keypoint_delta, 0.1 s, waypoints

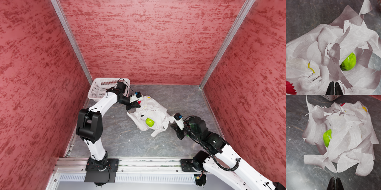R 198 684 314, -57 60 57, 71 0 71, 0. L -20 695 470, 79 61 2, 6 -5 -100, 0. Camera 883, 1 77 64, 100 -1 0

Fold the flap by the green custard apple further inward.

R481538472534504530540504522 L528522534493509504493507504
